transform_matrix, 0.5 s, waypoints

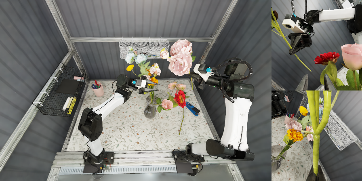R 316 -239 486, 66 70 -25, 70 -47 53, 2. L 271 -65 436, -33 -93 16, -78 18 -60, 23. Camera -123 56 894, 63 -1 -78, -2 -100 0
right matrix: -0.257 0.703 0.664 0.316 0.530 -0.472 0.705 -0.239 0.808 0.533 -0.252 0.486; gripper: 0.002
left matrix: -0.528 -0.781 -0.333 0.271 0.324 0.178 -0.929 -0.065 0.785 -0.599 0.159 0.436; gripper: 0.023

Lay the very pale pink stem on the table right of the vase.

right matrix: 0.409 0.565 0.717 0.365 0.380 -0.819 0.429 -0.358 0.830 0.097 -0.549 0.391; gripper: 0.000
left matrix: -0.513 -0.847 0.144 0.258 -0.046 -0.140 -0.989 -0.033 0.857 -0.514 0.033 0.287; gripper: 0.024
